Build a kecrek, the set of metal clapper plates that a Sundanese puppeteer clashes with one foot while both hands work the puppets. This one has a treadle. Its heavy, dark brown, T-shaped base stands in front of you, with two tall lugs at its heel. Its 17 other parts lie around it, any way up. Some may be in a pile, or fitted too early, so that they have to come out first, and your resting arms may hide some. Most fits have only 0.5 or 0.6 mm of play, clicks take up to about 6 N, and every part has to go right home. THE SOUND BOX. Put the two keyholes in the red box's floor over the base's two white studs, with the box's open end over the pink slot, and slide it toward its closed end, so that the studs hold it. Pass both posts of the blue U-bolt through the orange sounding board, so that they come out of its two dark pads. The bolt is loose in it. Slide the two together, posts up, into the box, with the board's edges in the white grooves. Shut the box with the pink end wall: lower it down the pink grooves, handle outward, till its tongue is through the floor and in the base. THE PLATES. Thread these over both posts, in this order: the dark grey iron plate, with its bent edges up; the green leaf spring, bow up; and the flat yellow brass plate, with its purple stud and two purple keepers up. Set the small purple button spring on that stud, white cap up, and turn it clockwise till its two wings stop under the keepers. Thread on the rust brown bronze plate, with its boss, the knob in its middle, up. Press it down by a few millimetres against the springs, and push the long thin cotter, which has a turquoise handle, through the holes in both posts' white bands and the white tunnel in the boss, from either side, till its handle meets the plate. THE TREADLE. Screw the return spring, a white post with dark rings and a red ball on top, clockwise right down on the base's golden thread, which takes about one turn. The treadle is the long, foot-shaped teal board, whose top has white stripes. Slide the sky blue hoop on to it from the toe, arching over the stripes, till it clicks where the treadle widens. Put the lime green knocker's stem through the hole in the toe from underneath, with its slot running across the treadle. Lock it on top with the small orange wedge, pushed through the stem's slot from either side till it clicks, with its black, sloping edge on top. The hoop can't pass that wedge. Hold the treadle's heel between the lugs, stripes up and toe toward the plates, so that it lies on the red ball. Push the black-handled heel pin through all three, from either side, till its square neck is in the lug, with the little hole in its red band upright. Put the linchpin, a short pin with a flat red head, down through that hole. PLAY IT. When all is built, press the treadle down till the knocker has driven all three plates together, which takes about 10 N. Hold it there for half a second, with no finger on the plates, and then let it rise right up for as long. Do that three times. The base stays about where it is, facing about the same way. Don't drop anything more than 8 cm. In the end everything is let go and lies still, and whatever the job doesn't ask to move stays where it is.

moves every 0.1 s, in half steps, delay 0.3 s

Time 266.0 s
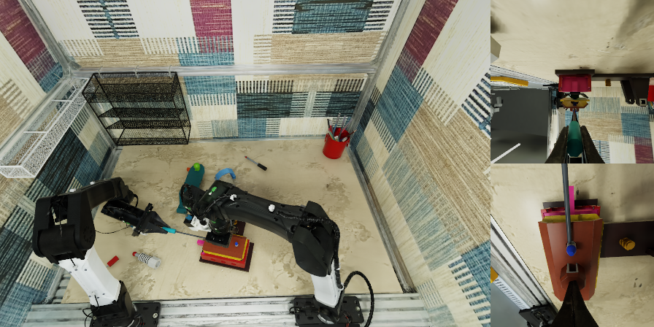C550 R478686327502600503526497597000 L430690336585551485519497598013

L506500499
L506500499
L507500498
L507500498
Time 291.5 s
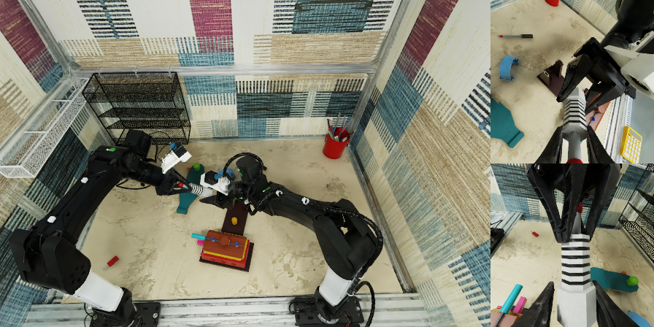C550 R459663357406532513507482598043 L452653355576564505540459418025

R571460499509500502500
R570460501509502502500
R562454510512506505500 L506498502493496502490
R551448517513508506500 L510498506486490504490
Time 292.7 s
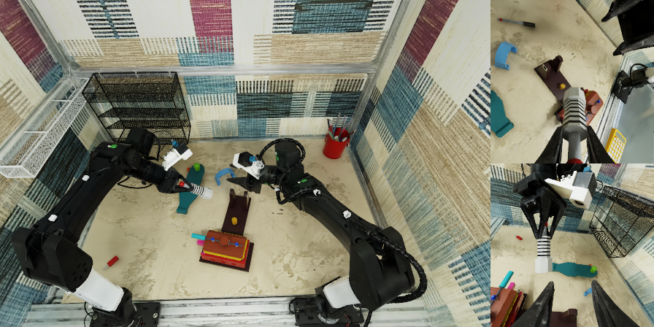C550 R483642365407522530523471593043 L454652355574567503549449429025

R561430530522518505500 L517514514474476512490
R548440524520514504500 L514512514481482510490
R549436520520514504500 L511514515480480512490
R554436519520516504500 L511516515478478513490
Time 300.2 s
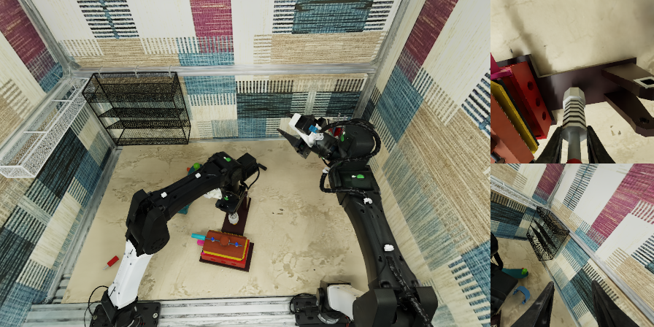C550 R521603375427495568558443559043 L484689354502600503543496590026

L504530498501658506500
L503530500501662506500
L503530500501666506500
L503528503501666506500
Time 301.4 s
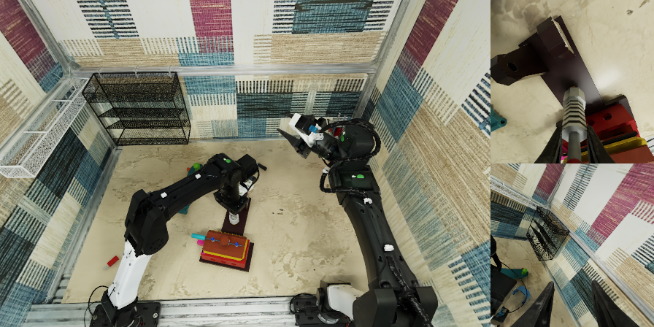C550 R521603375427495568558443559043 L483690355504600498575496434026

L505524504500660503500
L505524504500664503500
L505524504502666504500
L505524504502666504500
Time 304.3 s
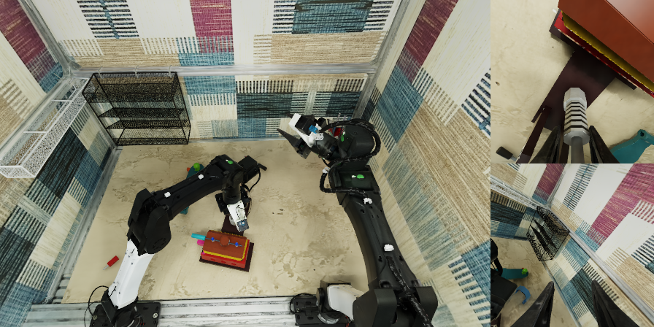C550 R521603375427495568558443559043 L485694356496600498406496465035

L501476498
L501472498
L500466497
L498468499503454497500
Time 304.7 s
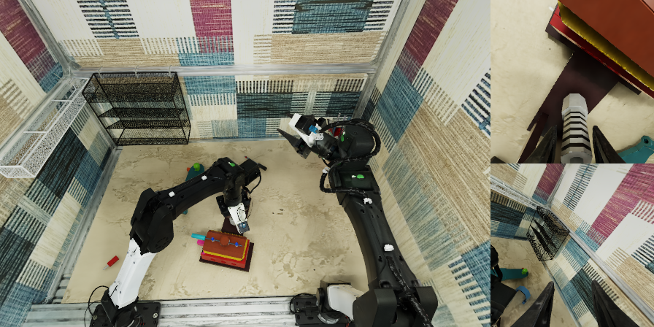C550 R521603375427495568558443559043 L485697356496600497407495465038

L499468502503408497500
L499470502503372497500
L500472503501354498500
L502472501501344498500
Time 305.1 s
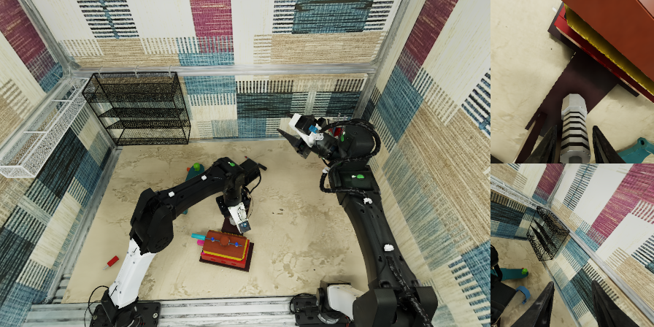C550 R521603375427495568558443559043 L485697356496600496410494456038

L500472503501340498500
L499478502501336498500
L499480502501336498500
L500480503501336498500
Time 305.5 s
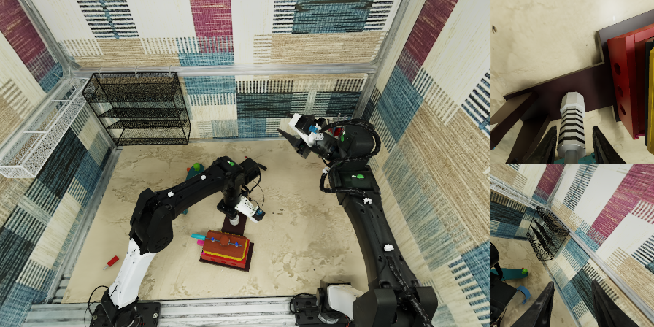C550 R521603375427495568558443559043 L484695356498600495457494410038

L500480503501336498500
L500480503501334498500
L501480506503334497500
L501480506504334498500
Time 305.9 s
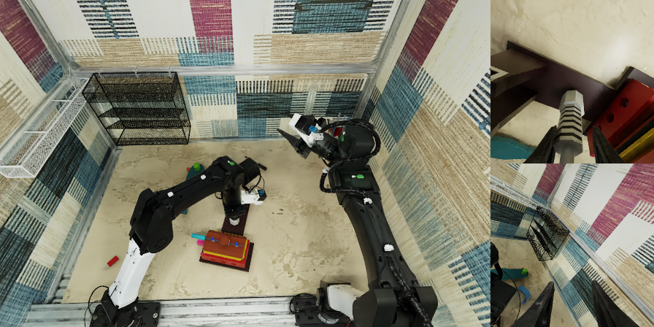C550 R521603375427495568558443559043 L483695355500600494533494406038

L499480507503334500500
L499480507503334500500
L498480509504334501500
L498480509504336501500
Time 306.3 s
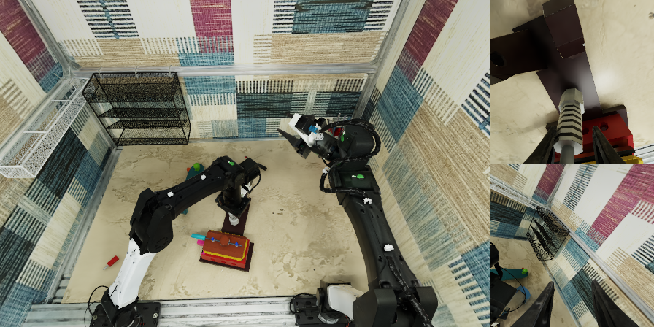C550 R521603375427495568558443559043 L483695354503600495590495457038

L498480509504336501500
L498480509504334501500
L498480509504334501500
L497480510504380501500
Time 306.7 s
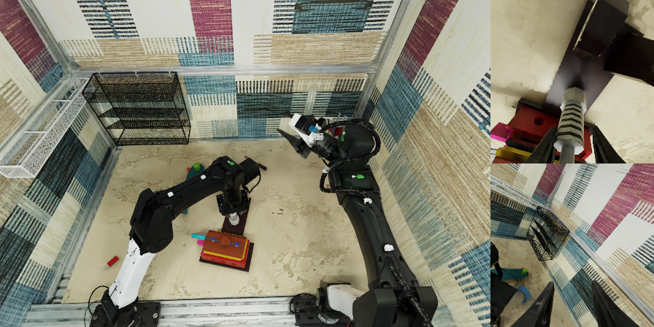C550 R521603375427495568558443559043 L484695353503600497597498524038

L497480510507426501500
L497480510507462501500
L498480509508480499500
L497480510508488499500
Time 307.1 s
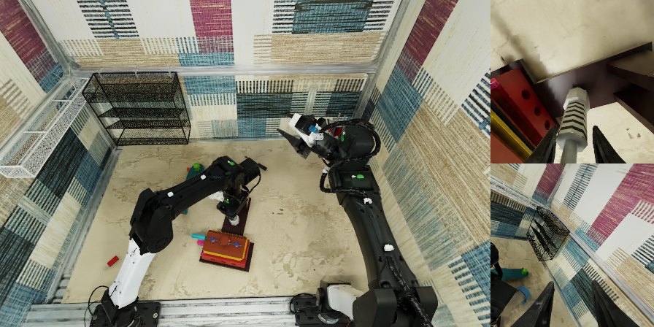C550 R521603375427495568558443559043 L485695353502600499555500583038

L497480510508494499500
L495482509507496501500
L495488506506500502500
L496494505
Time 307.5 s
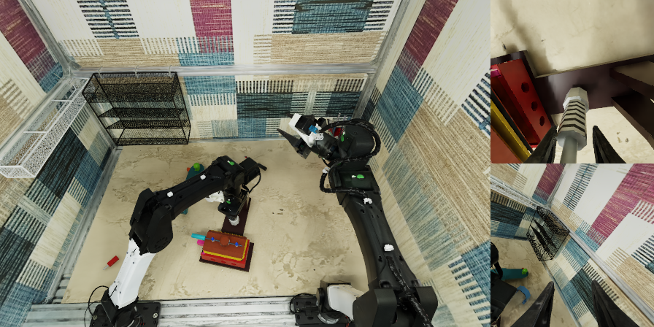C550 R521603375427495568558443559043 L485695353502600499541499591038

L496498505
hold
hold
hold
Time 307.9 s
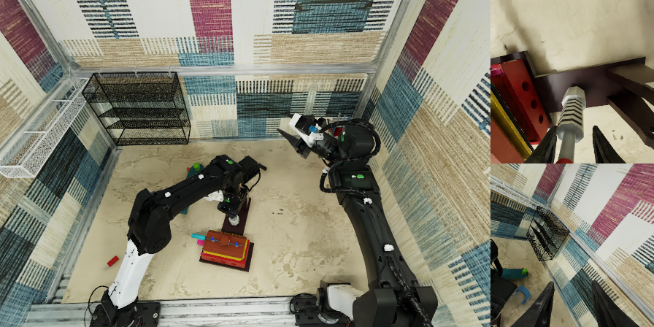C550 R521603375427495568558443559043 L485693354502600502540497592038

L498502496
L500502497
hold
hold
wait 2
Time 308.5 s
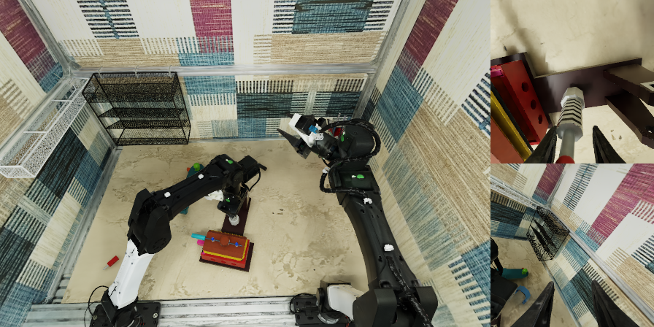C550 R521603375427495568558443559043 L485693354502600503540497592038

L500504500
L500504500500500500495
L500504500500500500495
L500504500500500500495
L500504500500500500495
L500504500500500500495
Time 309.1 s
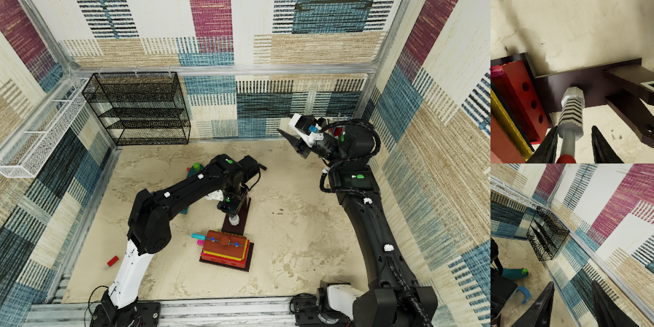C550 R521603375427495568558443559043 L485692354502600503540497592035

L500504500500500500495
L500504500500500500495
L500504500500500500495
L500504500500500500495
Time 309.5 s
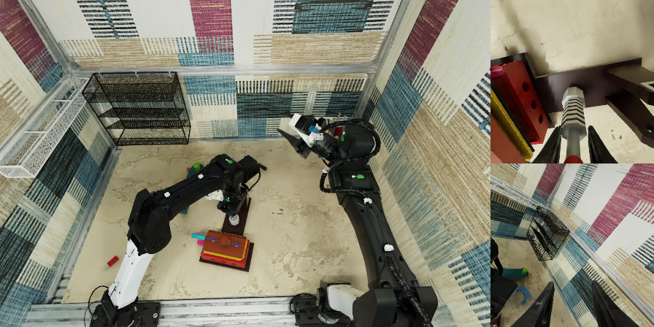C550 R521603375427495568558443559043 L485692354502600503540497592028

L498504499500500500495
L498506499500500500508
L497508500
L499508502500544503500
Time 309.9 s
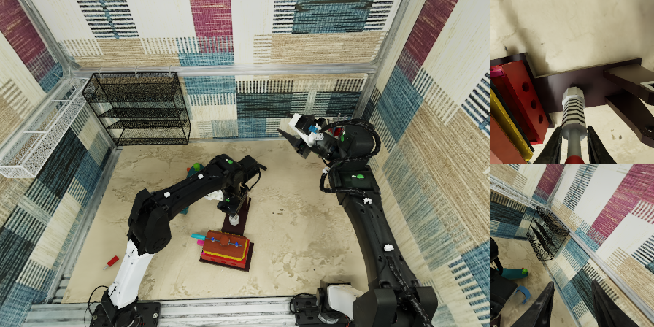C550 R521603375427495568558443559043 L485692354502600503540497592027

L499508502500588503500
L499506502502626504500
L499508502502644504500
L500508500502654504500
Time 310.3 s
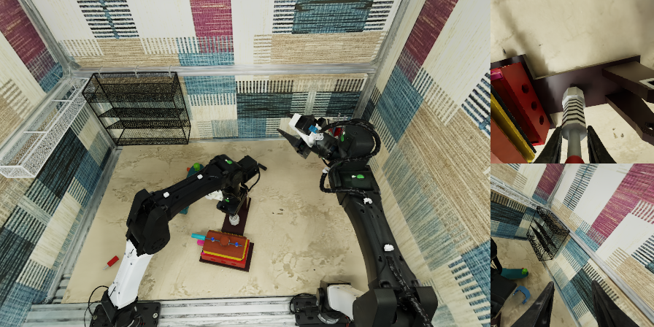C550 R521603375427495568558443559043 L484692354503600503548496587027

L499508502502658504500
L499508502502660504500
L499508502502662504500
L499508502502662504500
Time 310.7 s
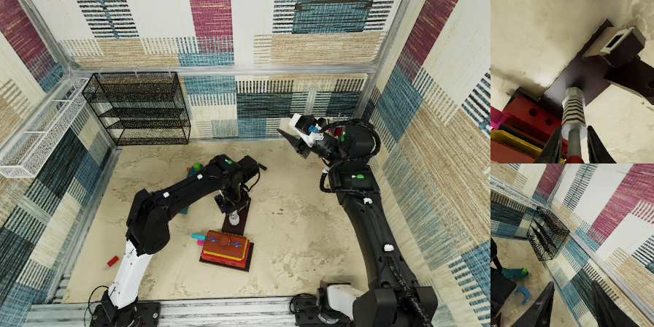C550 R521603375427495568558443559043 L484692354504600501592495539027

L500508503503664503500
L500510503503618503500
L502514501502574501500
L503510503502582501500
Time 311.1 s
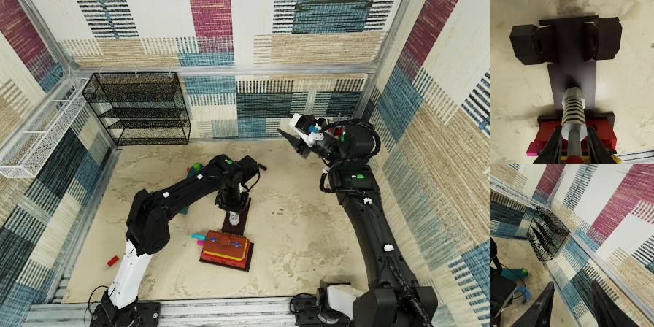C550 R521603375427495568558443559043 L483692354504600499593495463027

L502510504502608501500
L502508504503634503500
L503508503503648503500
L503508503502656501500
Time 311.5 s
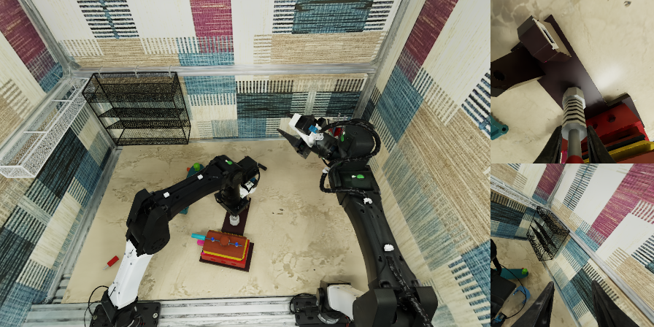C550 R521603375427495568558443559043 L483693355503600497565496424027

L503508503502660501500
L503506503502662501500
L504506501502662501500
L504508501502662501500
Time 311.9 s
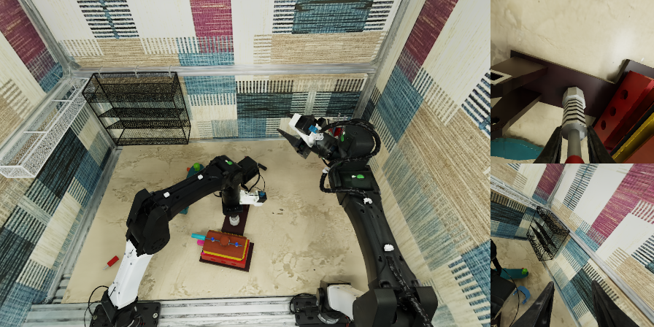C550 R521603375427495568558443559043 L483693355500600496502496400027

L504508501502662501500
L504506501500618500500
L504506501500574500500
L504504498497538500500
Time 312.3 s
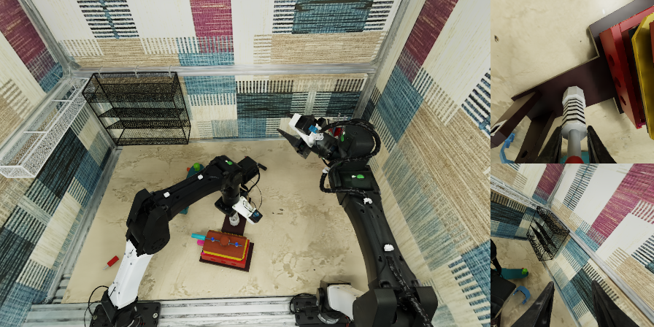C550 R521603375427495568558443559043 L484693356497600498431497427027

L504504498497520500500
L504504498497510500500
L504504498
L503504500
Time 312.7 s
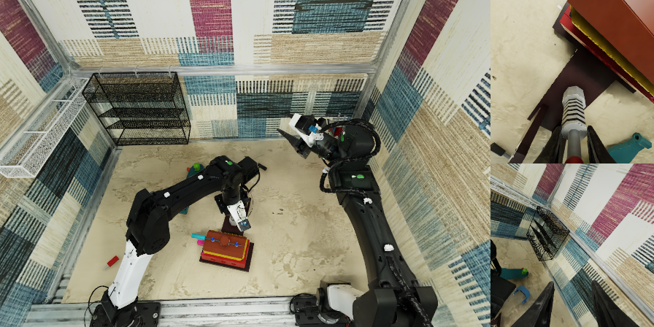C550 R521603375427495568558443559043 L484693356497600499409497459027

L503504500
L501504498
L503502497
L503502497
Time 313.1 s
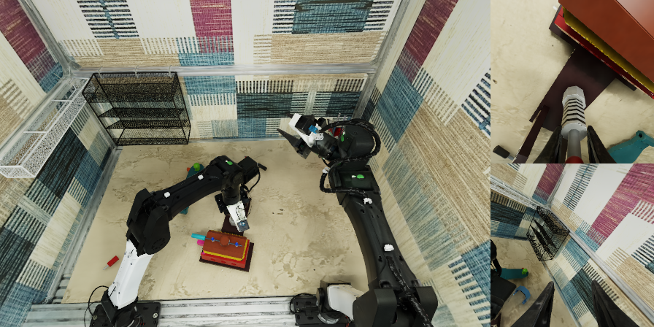C550 R521603375427495568558443559043 L484694356496600499407497463027

L503502497
hold
hold
hold
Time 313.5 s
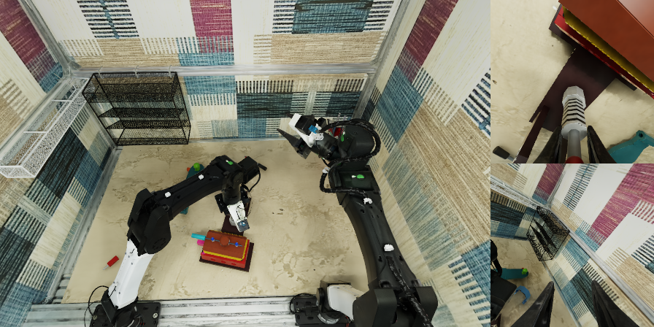C550 R521603375427495568558443559043 L484694356496600499407496463027

L501502498498498499514
L501502498498498499512
L501502498498498499506
hold
hold
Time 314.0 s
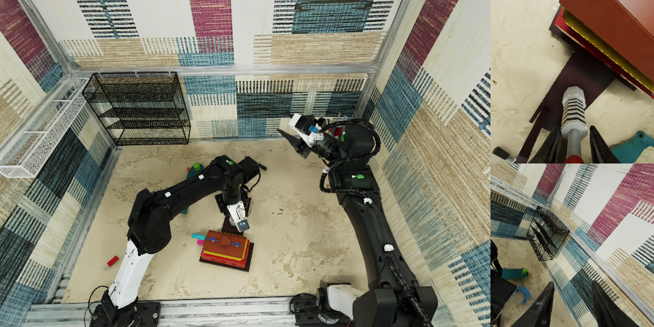C550 R521603375427495568558443559043 L484694356496600499407496463033

hold
L500500500
L501498498
L501498498498456499500
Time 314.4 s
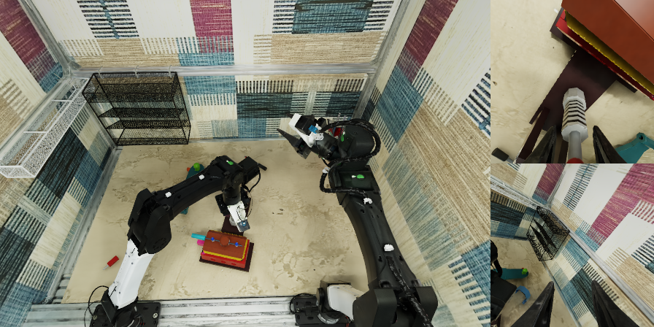C550 R521603375427495568558443559043 L485694356497600498408496462039

L501500498498410499500
L501500498498374499500
L500498500497356500500
L500500500497346500500
L500500500497342500500
L500500500498338499500
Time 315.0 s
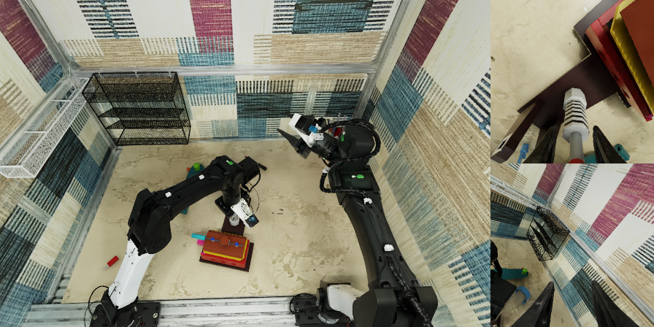C550 R521603375427495568558443559043 L484694356498600497424496436039

L502498501498338499500
L502500501498338499500
L502500501498338499500
L502500501498336499500
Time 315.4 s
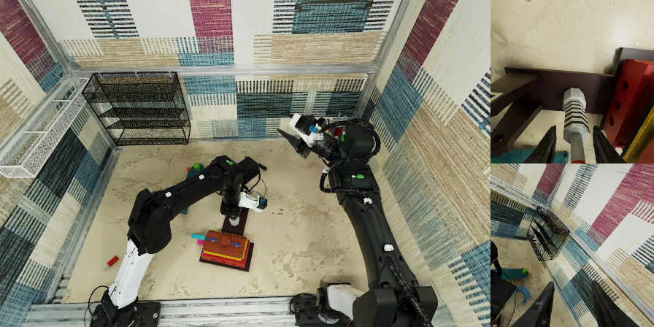C550 R521603375427495568558443559043 L484694356500600496488496401039

L500498503497336500500
L500498503497336500500
L500498503499338502500
L499498504499338502500
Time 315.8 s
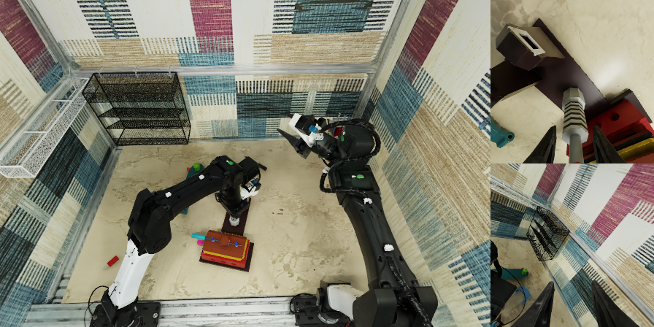C550 R521603375427495568558443559043 L484694355503600496569495428039

L498498506500336503500
L498498506500336503500
L498498509500336503500
L498498509500336503500
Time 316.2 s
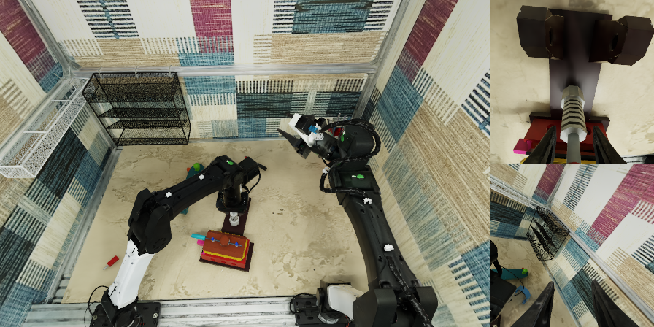C550 R521603375427495568558443559043 L484694354505600497599495487039

L496498507500338503500
L498498509503382503500
L496498507503426503500
L496498507503462503500
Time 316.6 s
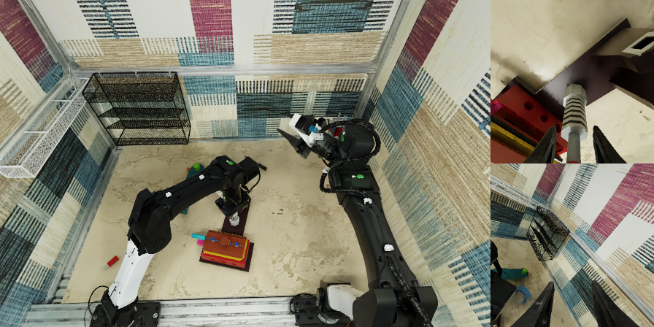C550 R521603375427495568558443559043 L485694353504600499573497569039

L496498507505482504500
L496498507505490504500
L496498507505496504500
L496498507
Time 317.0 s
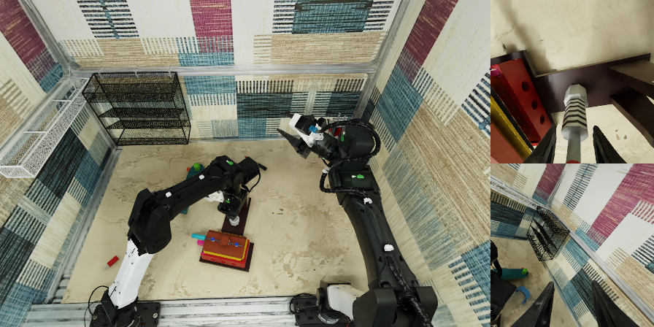C550 R521603375427495568558443559043 L485694353503600500541498591039

L496500507
L496500505
L496502502
hold
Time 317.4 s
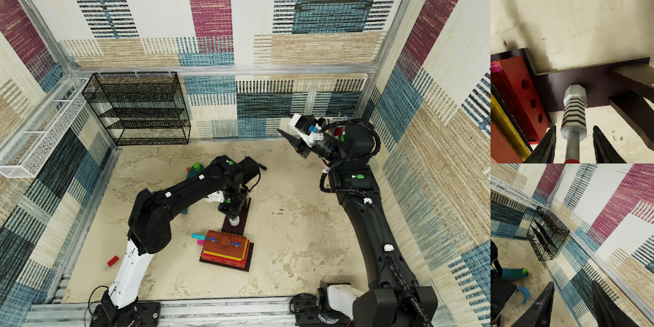C550 R521603375427495568558443559043 L485694353503600501538498593039

hold
hold
L500500497500502500495
L501500498498502499495
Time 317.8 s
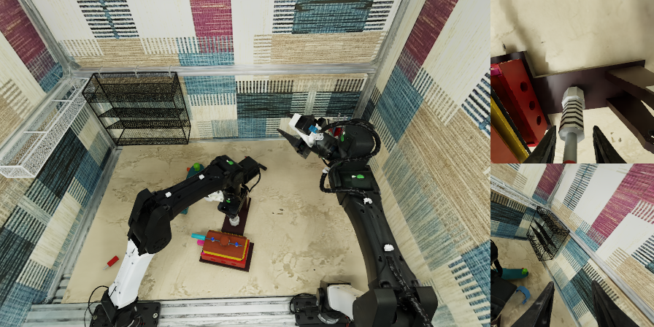C550 R521603375427495568558443559043 L485694354502600503538497593039

L500500497498500499495
L500500497498500499495
L500500497498500499495
L501502498498500499495
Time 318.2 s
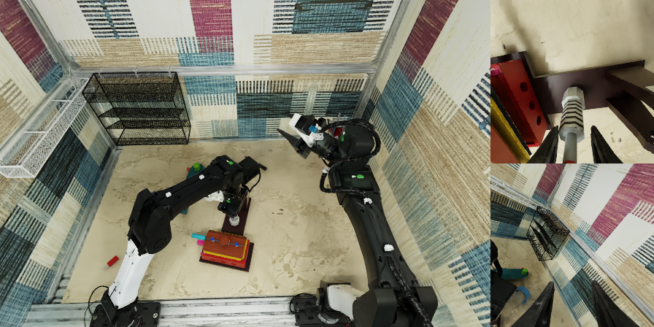C550 R521603375427495568558443559043 L485694354502600503538497593034

L500502497498500499495
L500502497500500500495
L500500497500500500495
L500502497500500500495
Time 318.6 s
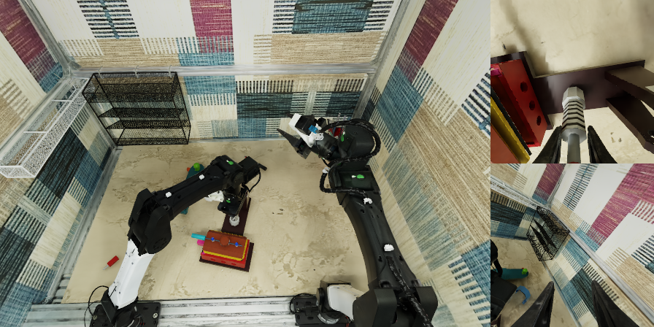C550 R521603375427495568558443559043 L485694354502600503538497593028

L501500498498500499508
L500504500
L499506502500500500500
L497506503502546501500
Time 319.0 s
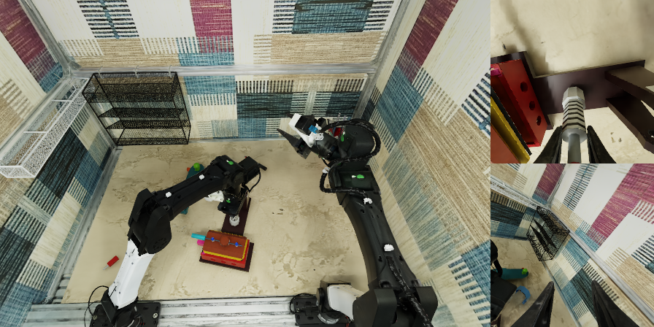C550 R521603375427495568558443559043 L485694354502600503538497593027

L499506502502590501500
L499506502503626503500
L499506502503644503500
L499506502503656503500
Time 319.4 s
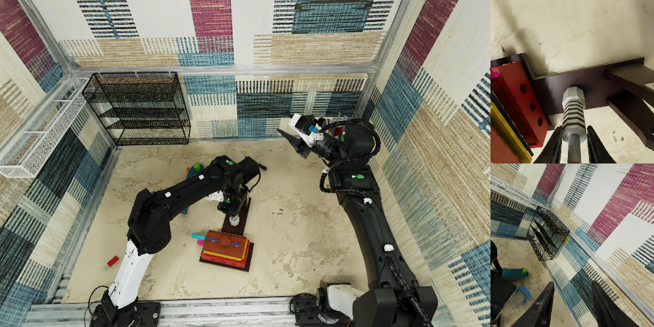C550 R521603375427495568558443559043 L485694354502600503546497589027

L500504503503662503500
L500504503503664503500
L500504503504664501500
L500504503504664501500
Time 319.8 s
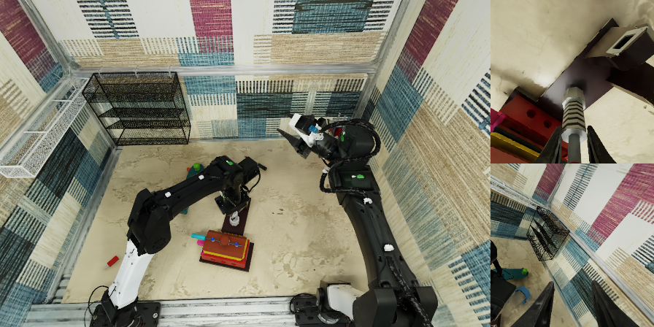C550 R521603375427495568558443559043 L484694354504600501591496542027

L500502503504664501500
L502504504503620500500
L502508504503576500500
L502506504503584500500
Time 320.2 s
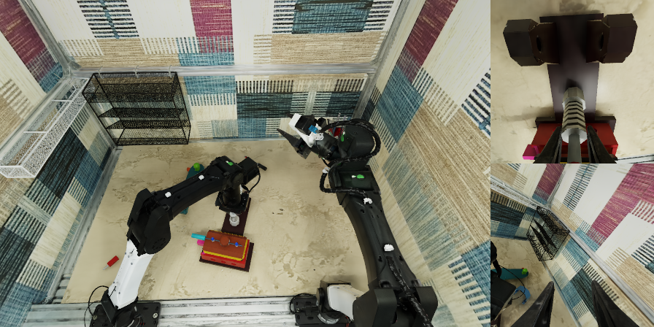C550 R521603375427495568558443559043 L483694354504600498594496466027

L502506504503610500500
L502506504503638500500
L502506504504652501500
L502506504504658501500
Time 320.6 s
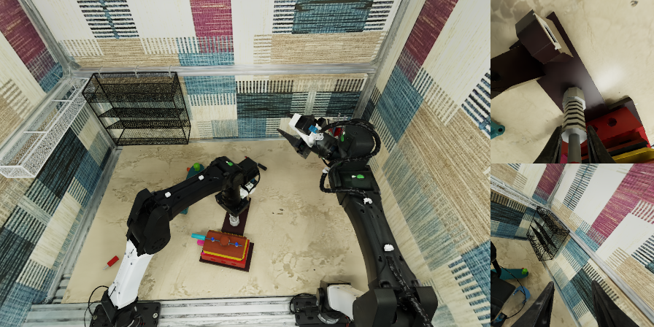C550 R521603375427495568558443559043 L483695355503600497568496426027

L502504504504662501500
L502504504504662501500
L502504504504664501500
L500504503503664503500
